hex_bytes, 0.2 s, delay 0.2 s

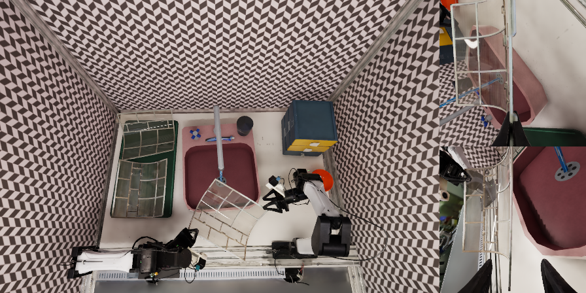R 196 1017 111, -87 44 -20, 17 66 73, 51. L -101 980 -5, 52 70 48, -52 71 -47, 1. Camera 1150, 0 94 35, 100 0 0

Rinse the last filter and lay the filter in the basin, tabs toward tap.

7FC8007FB80480B81771E800800800800800800FFF
